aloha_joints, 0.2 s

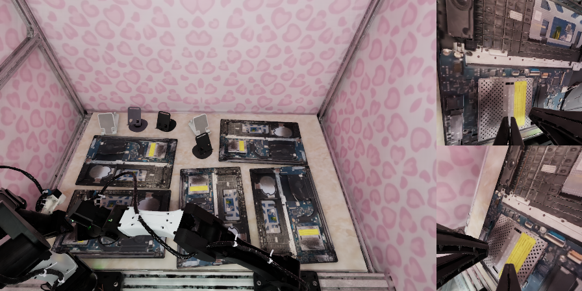R joints 76 149 126 -22 -1 60, 154 346 50, 14 70 -70, 35 -70 -62, 0. L joints 51 81 44 -64 21 43, 154 393 57, 16 -37 -92, 13 -91 39, 0. Camera -139 -80 882, 62 -2 -79, -1 -100 2
[0.883, 1.405, 0.762, -1.119, 0.375, 0.758, 0.00, 1.333, 2.596, 2.207, -0.388, -0.022, 1.040, 0.00]

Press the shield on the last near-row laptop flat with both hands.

[0.877, 1.403, 0.762, -1.137, 0.353, 0.757, 0.00, 1.331, 2.592, 2.198, -0.344, -0.002, 1.041, 0.00]
